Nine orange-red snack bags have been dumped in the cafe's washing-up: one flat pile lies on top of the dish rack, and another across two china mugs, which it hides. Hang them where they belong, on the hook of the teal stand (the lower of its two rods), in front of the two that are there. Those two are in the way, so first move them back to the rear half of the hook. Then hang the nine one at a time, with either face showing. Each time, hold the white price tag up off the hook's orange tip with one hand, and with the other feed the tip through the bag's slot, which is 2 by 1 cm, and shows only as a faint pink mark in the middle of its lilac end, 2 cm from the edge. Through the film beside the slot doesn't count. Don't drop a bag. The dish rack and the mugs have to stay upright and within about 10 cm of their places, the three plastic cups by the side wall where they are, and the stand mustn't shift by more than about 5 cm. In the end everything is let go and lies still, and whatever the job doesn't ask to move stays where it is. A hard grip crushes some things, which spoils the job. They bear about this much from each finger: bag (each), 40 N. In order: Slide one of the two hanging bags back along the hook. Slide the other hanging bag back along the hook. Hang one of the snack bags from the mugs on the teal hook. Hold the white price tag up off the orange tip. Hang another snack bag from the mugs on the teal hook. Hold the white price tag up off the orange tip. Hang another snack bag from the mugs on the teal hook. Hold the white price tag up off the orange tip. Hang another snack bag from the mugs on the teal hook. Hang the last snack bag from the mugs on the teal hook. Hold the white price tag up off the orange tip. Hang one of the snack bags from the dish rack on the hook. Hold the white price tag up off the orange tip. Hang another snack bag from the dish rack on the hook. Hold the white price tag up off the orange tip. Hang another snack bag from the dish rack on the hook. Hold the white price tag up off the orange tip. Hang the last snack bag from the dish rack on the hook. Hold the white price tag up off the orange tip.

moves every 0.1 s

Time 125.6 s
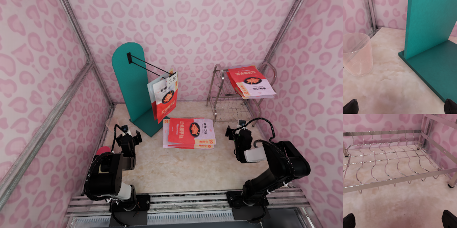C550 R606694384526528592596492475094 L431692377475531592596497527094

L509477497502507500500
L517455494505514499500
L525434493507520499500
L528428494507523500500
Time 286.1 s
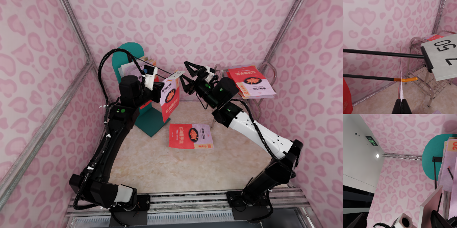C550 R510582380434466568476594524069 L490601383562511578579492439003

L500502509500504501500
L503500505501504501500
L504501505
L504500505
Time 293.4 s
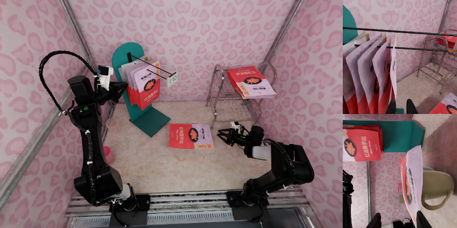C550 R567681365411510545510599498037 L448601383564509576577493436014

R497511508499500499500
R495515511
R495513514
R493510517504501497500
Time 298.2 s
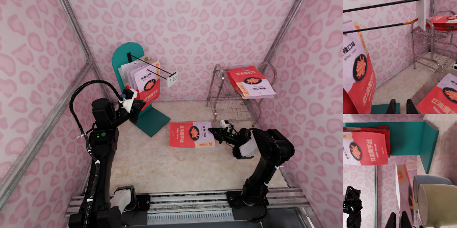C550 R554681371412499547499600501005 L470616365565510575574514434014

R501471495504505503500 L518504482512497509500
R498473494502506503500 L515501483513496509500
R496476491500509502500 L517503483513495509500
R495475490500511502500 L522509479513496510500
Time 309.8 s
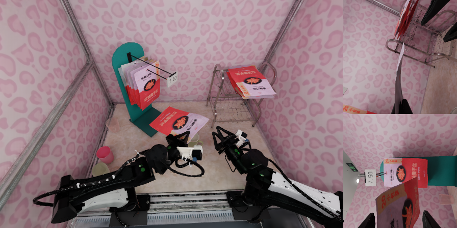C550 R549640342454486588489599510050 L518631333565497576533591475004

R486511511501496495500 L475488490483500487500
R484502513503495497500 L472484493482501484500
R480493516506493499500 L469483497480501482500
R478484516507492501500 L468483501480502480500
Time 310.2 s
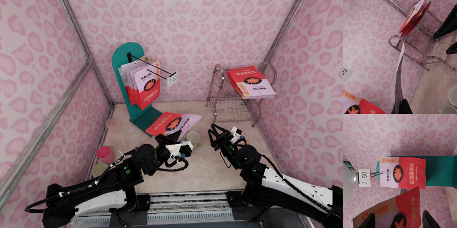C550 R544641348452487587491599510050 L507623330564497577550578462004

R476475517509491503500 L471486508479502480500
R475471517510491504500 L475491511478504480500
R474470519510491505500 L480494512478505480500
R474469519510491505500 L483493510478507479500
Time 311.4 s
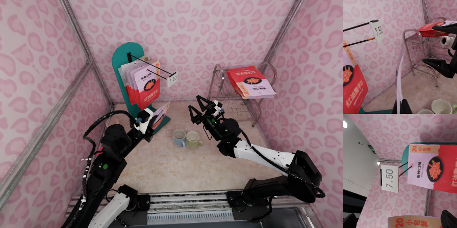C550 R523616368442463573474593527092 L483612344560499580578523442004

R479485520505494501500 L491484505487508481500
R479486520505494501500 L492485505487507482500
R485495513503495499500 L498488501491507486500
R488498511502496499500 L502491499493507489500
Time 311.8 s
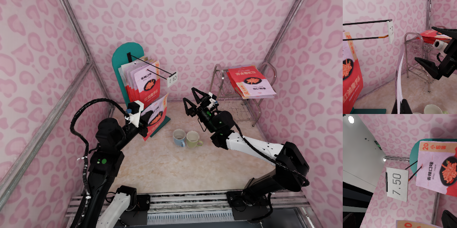C550 R517610373441457568470590531093 L479610347561500579579506439004

R489498510501496498500 L502492498495506491500
R489497512501497499500 L499491500496504492500
R490501512500497498500 L498490501496503493500
R491505511500497497500 L499490501497502494500
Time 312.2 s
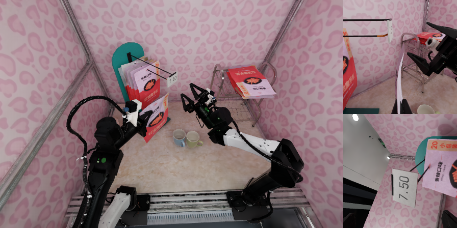C550 R514605375441453565467588533093 L478610348563500577577500437004

R492507510499497497500 L499490501498502494500
R492507510499498497500 L499492501498502495500
R492506509499498497500 L498493502497501495500
R492506510499498497500 L498492502498501495500
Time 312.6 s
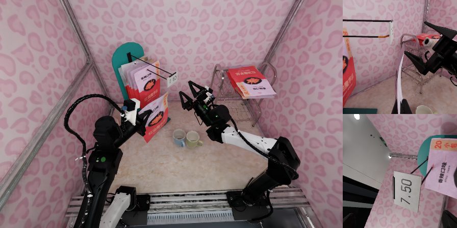C550 R513603377440451564465587534093 L477609348564500577577497436004

R493509508499498497500 L499492501498501495500
R494512507498498496500 L500493501498501496500
R496514507498499496500 L500493501499501496500
R497513506498499496500 L500493501499501496500
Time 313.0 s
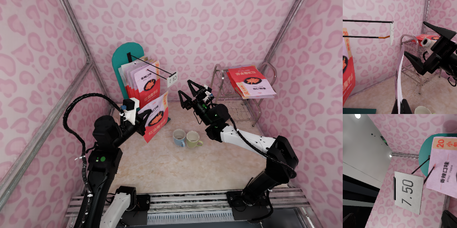C550 R512603377440451563465587534093 L477609348564500577577495436004

R497513506498499496500 L500494501499501497500
R497513506498499496500 L500494501
R497512505498499496500 L500495500
R497510504498500497500 L500497500
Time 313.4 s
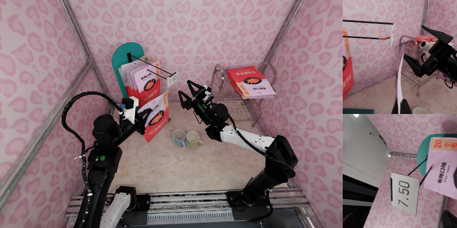C550 R512604378439452563466588534093 L477608348565499576576493436004

R498508502
R498507502
R498506502
R499505501
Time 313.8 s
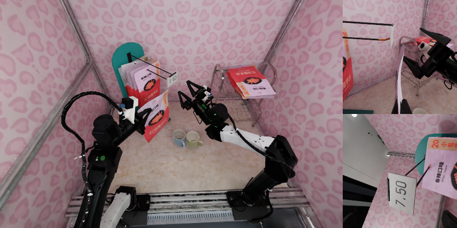C550 R511605379438453563467588533093 L477607348565499576576493435004

R499504501
R500503500
R500502500
R500502500
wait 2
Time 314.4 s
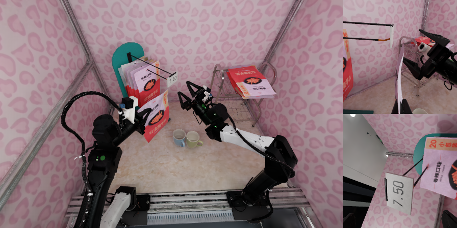C550 R511606379438454563467589532093 L477607348565499576576493435004

hold
hold
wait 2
R494500506
R488500512
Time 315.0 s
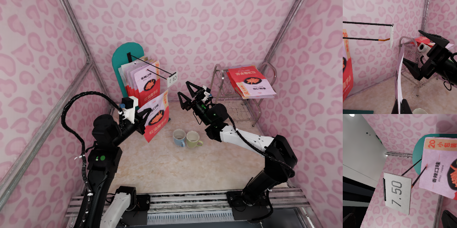C550 R510607380438455564468589532093 L477607348565499576576493435004

R483499518501500501500
R483493520502500502500
R484488518503500503500
R485485516504499504500
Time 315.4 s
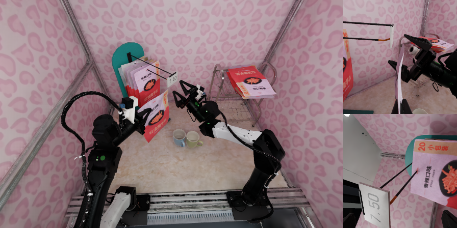C550 R504610387437456564469590531093 L477607348565499576576493435004

R491475509505499505500
R497465502507499507500
R502456496509499508500
R503451494510499509500
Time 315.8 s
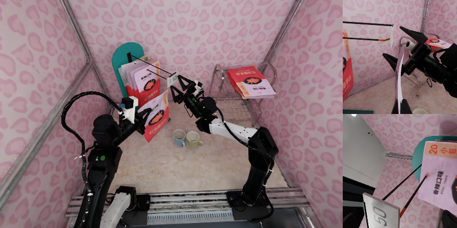C550 R502603389439450562465587536093 L477607348565499576576493435004

R503453495509499509500
R502456495509499508500
R508464489507499506500
R515471483505500505500
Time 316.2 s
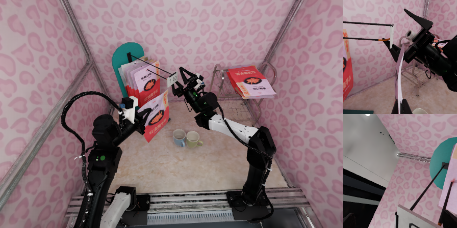C550 R503593389442443558461582542093 L477607348565499576576493435004

R514479484503500503500
R518475478504500504500
R521470475505500504500
R521471475505500504500
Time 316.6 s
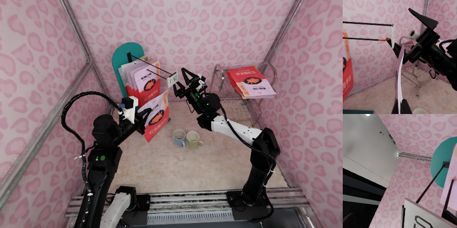C550 R505592386442443558461582542093 L477607348565499576576493435004

R518472478505499504500
R516473480498500499494
R515474481491500494494
R511477485485500488488
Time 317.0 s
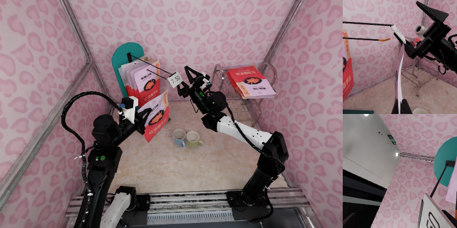C550 R509588382441447561464585538086 L477607348565499576576493435004

R507478489483500485488
R501484494485500487488
R498493497487500489490
R497501497491500492493
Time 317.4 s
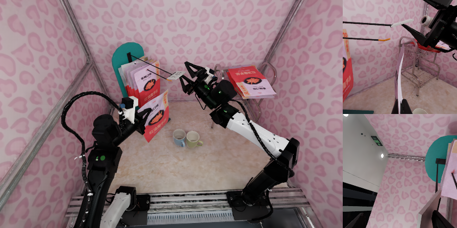C550 R509584382435464567475593526070 L477607348565499576576493435004

R500498495495500496500
R503490493
R505483491
R505479490503499503500
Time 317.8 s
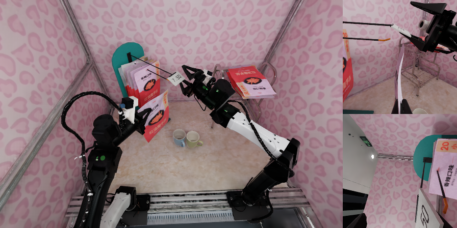C550 R508588382433471569479596521069 L477607348565499576576493435004

R506479490503499503500
R506482491503500503500
R505488493502500502500
R503493496
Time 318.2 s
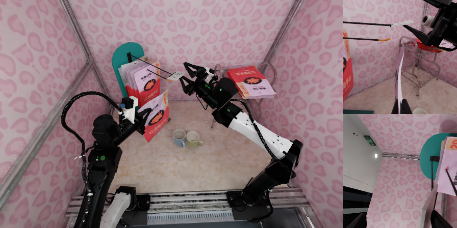C550 R509583380434468568477595523069 L477607348565499576576493435004

R501497499
hold
R499502501
R499502501
R499501501
R499502501
R499502501
R499502501
hold
R499502501
R499502501
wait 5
L510501511
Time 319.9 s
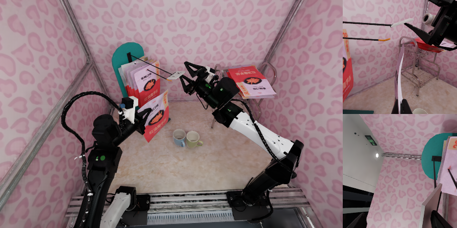C550 R510582380434467567477594524069 L477607348564499576576493436003

L519501523
L519499523
L521497528
L520492530504497499500
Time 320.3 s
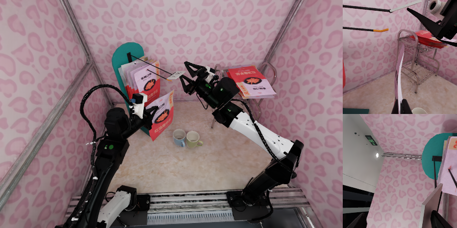C550 R510582380434467567477594524069 L484613357566505575575490435003

L516482521507497498500
R500502501 L519479522508498498500
R499502501 L520478525508498498500
R500502501 L518478522508498497500
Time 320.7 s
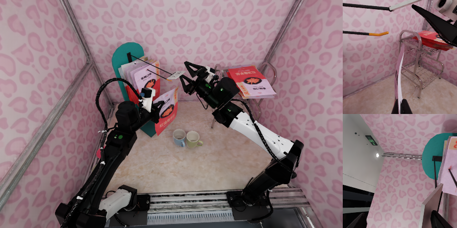C550 R510582380434467567477594524069 L491613366565505576576491435003

R500502501 L516479522507499497500
R500502501 L512478519506499497500
R499502501 L512474518507499497500
L512474514507500497500
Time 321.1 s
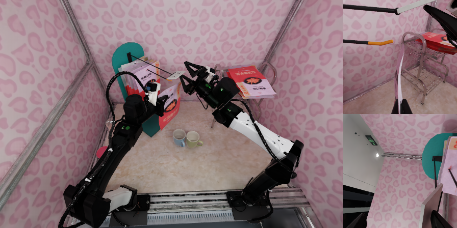C550 R510582380434467567477594524069 L495612374564505577577491436003

R500502501 L511477510507500497500
R500502501 L507474511506500498500
L504470514505500498500
L502472509505500498500
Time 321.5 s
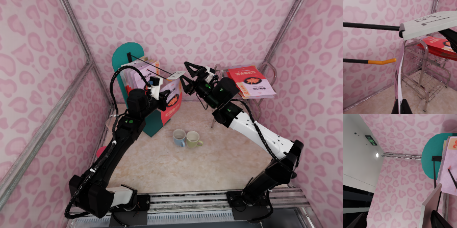C550 R510583380434467567477594524069 L497608379564502577577492436003

L502480502504501498500
L500490497
L500492497
L500492498
L500492497
L500492497
L500492498
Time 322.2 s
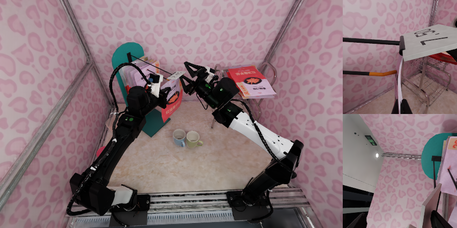C550 R510583380434467567477594524069 L498606380564500577577493436003

L500493498
L500495498
L500498499
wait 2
L498499500
L497498501
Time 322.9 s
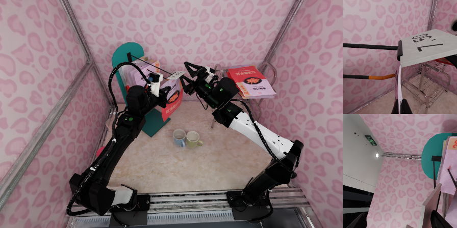C550 R510583380434467567477594524069 L497605380564499576576493436003

L494498502501498500500
L492498503
L491498504501497500500
L490498504501497500500
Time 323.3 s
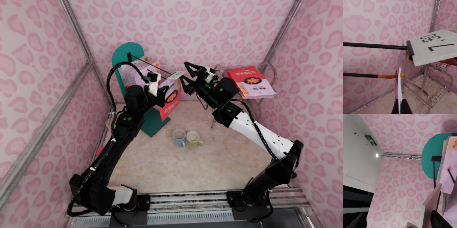C550 R510583380434467567477594524069 L495605381563499578578493437003

L491500505
L492501505
L493502506
L492502507501500500500
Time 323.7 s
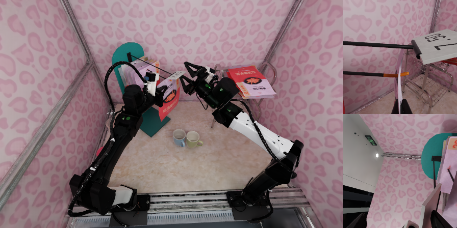C550 R510583380434467567477594524069 L493605381564500577577493436003

L491503509500501500500
L491503510501502500500
L494502508
L500501504
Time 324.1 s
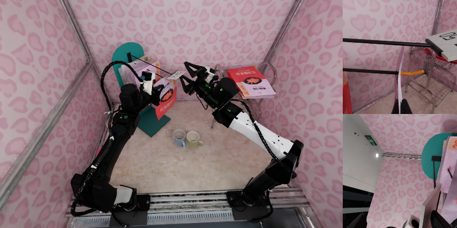C550 R510583380434467567477594524069 L490605384563499577577493437003

L504501501
L504502501
L503502502
L503502502
